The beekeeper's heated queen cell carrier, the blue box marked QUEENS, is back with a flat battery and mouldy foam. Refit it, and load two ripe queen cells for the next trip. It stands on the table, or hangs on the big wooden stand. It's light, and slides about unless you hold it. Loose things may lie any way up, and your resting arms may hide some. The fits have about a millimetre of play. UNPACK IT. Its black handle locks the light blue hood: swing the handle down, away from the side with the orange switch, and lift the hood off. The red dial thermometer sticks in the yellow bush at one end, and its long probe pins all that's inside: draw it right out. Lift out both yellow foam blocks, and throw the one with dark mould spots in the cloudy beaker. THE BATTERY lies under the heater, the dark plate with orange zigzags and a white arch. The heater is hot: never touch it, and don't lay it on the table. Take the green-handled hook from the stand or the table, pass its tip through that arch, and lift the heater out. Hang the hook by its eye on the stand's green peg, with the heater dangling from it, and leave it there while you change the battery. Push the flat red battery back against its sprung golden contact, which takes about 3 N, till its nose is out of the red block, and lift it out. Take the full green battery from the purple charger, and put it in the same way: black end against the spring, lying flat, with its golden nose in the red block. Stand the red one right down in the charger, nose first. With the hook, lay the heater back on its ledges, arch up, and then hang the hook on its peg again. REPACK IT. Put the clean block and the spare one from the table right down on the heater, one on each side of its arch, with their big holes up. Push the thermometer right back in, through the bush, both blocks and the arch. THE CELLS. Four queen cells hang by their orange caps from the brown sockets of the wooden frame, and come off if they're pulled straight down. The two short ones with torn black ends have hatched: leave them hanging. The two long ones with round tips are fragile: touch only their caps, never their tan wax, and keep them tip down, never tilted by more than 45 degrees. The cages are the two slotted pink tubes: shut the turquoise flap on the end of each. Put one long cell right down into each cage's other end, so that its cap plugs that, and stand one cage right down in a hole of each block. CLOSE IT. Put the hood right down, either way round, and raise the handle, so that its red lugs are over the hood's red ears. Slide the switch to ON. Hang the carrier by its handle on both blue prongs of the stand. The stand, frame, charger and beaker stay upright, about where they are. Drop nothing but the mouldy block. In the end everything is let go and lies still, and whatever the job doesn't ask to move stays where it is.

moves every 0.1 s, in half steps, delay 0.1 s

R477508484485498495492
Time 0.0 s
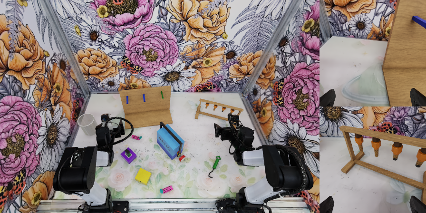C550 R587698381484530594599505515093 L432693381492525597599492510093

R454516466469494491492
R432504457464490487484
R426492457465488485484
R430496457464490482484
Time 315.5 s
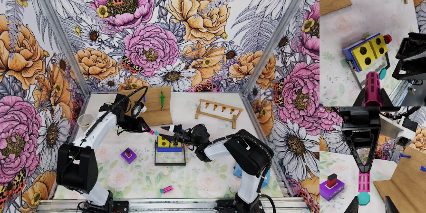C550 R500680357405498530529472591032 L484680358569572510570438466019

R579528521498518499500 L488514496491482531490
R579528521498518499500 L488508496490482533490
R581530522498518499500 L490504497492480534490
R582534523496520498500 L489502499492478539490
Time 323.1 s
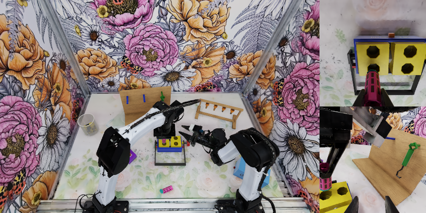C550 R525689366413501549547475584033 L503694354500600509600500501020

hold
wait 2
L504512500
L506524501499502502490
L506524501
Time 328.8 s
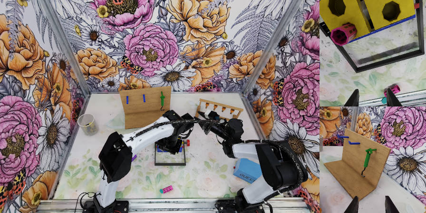C550 R545673377425500567564474572033 L508694335492600499592507461034

R498506504 L508472448497556492500
R499502502 L513472451498558490500
L512474448497558492500
L513476446497556492500
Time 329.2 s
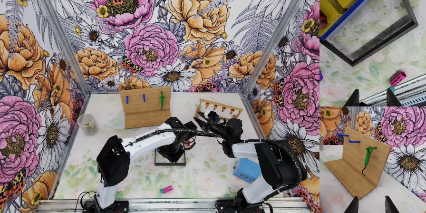C550 R545674377425501567564475572033 L508695326489599498578507437034

L513486442494552495500
L513496437491550500500
L513510433486546506500
L512524430482544514500
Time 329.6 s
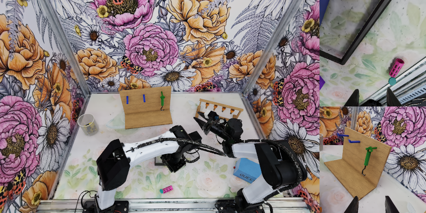C550 R545674377425501567564475572033 L510696317486599497558506419034

L507520450485530513500
L508530457487524513500
L512526461488518510500
L514526462488518510500
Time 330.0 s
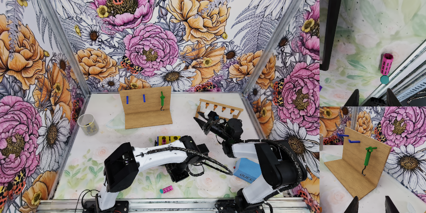C550 R545674377425501567564475572033 L512702309478597494543504410034

L514522467489516508500
L509516473491512505500
L505508480492508503500
L503506486493504501500
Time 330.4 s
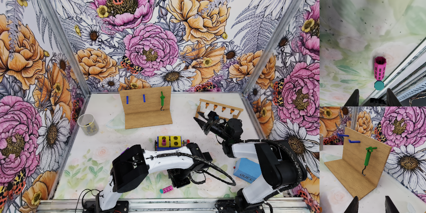C550 R544674377425501567564475572033 L512707305471595492537503407034

L501508485495504502500
L499510484494504504500
L501510485495504502500
L503510486495504502500
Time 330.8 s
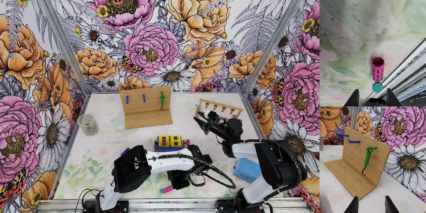C550 R544674377425501567564475572033 L512710303468594491535503406034

L502506487495504502500
L505502489
L506496492
L505494494
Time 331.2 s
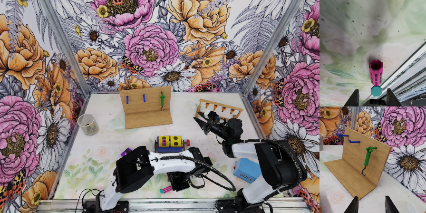C550 R544674377425501567564475572033 L511712302466594491534503406034

L505492494
L505494494
L505494494
L504494496
L504494497
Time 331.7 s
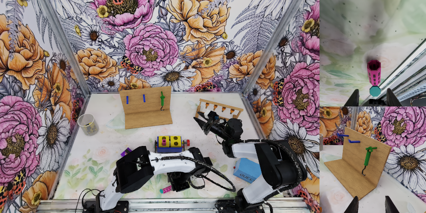C550 R544674377425501567564475572033 L511712302467594490533502406034

L503494499
L502494501
L500494500
L500496500
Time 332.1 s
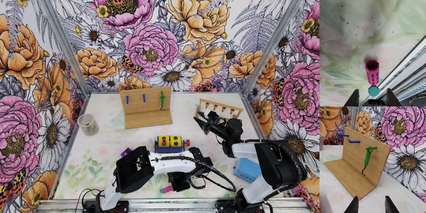C550 R544674377425501567564475572033 L512711301467594489533501406034

hold
hold
hold
hold
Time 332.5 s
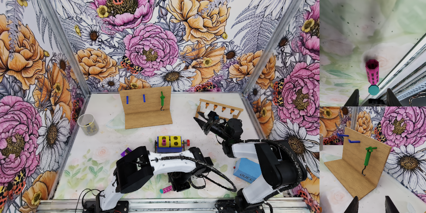C550 R544674377425501567564475572033 L512711301467594489533501406034

L503520504501494498500
L508540506501488498500
L502554505501488498500
L495564502499488502500
L489556499499492502500
L491546500499492502500
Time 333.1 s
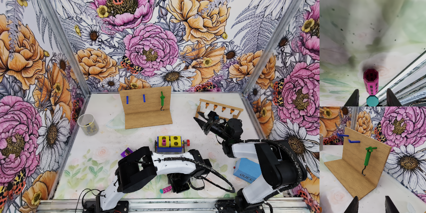C550 R544674377425501567564475572033 L511717301466593488535500406034

L495530502500494500500
L498522504502494501500
L498516504503494499500
L498516504502494501500
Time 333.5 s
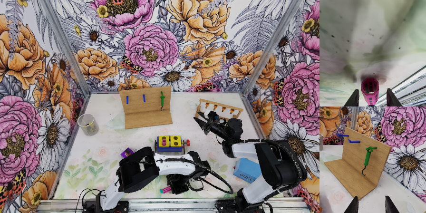C550 R544674377425501567564475572033 L511720300466593487535500406034

L496514503502494501492
L496514503502494501492
L496512503502496501484
L496508503500496500484
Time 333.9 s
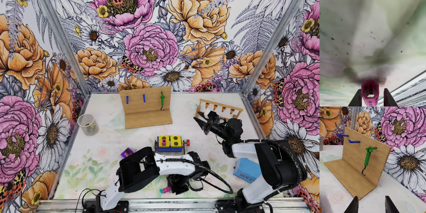C550 R544674377425501567564475572033 L511721300466593487537501407025

L498504504500498500486
L498504504500498500488
L498502504500500500492
L499502502500500500492
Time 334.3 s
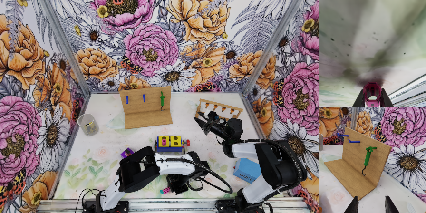C550 R544674377425501567564475572033 L511721300466593487538500407019

L502482505503498499492
L503462508507496499490
L510452521515490492490
L516444535525486486490
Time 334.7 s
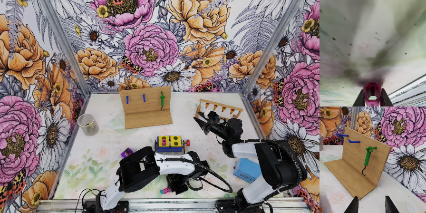C550 R544674377425501567564475572033 L511721301467593487539501408019

L519438547536480477490
L523434554542478469490
L521440557545474467490
L518446558547474468490
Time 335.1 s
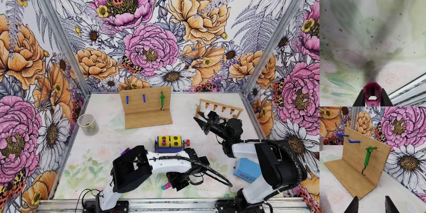C550 R544674377425501567564475572033 L512715306475597497548510413019

L521450562549472468490
L524450565550472467490
L525446566551472465490
L525442566552470463490
